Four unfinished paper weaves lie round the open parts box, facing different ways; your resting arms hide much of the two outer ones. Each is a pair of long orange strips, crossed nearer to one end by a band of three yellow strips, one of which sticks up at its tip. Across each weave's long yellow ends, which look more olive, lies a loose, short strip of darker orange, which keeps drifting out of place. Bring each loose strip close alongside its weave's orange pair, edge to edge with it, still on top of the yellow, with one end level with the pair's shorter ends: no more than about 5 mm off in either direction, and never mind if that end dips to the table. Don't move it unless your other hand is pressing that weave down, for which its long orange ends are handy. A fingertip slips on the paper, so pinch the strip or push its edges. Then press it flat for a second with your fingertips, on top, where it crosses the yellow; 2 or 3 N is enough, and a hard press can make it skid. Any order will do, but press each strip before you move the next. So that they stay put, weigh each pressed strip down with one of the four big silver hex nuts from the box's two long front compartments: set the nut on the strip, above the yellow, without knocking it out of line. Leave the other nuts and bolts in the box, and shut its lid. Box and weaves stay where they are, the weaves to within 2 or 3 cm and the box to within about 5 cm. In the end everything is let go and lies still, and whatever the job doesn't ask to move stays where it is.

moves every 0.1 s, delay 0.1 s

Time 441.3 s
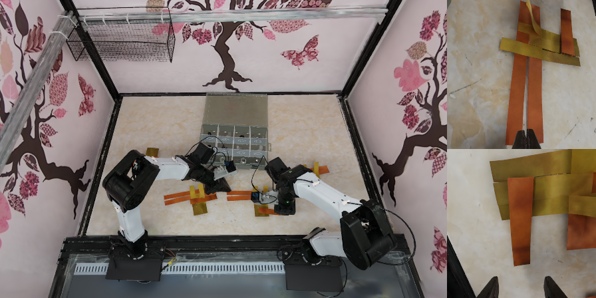C558 R549734331499600500510500599037 L501741352574567487510470405000

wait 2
R501504501 L502503500500500499500
R501508502 L503506501501501498500
R500520502 L506513501
R500530503 L507517501501501497500
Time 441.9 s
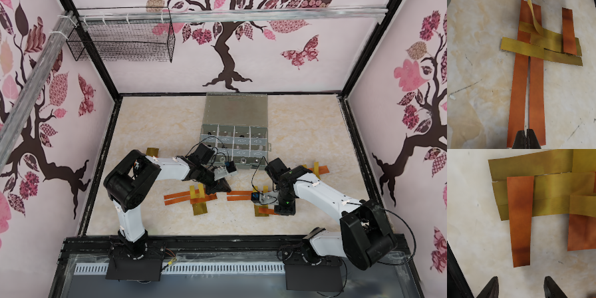C558 R549735331499600500510500600037 L501742352574566487510471405000

R499531503 L503518499500500500500
R498525506 L498516498499499502500
R496515508 L495512499498498504500
R497511507 L492515497497497506500
